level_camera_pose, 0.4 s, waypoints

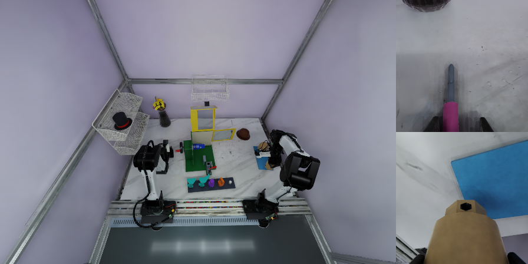R 500 791 375, 17 97 -16, 34 10 93, 65. L -227 879 542, 0 41 91, 100 0 0, 33. Camera 892, 1 78 62, 100 -1 0
R625698344517597484534510593065 L443720386500541591600500500033

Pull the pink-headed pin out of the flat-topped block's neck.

R627699350518598490537503593052 L443720386500541591600500500034
